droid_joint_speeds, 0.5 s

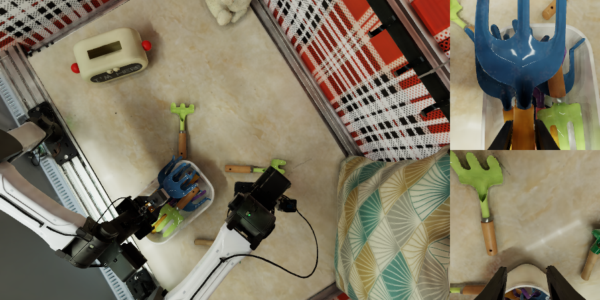R joints 18 124 117 -81 1 52, 409 -173 122, 4 0 -100, -57 -82 -3, 40. L joints -75 114 92 -64 -33 -81, 190 -55 110, 55 8 -83, 12 -99 -1, 21. Camera 401 -72 892, 3 5 -100, 85 -52 0

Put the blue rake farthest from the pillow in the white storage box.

[0.00, 0.00, 0.00, 0.00, 0.00, 0.00, 0.53, 0.00, 0.01, -0.09, 0.10, 0.00, 0.00, 1.00]
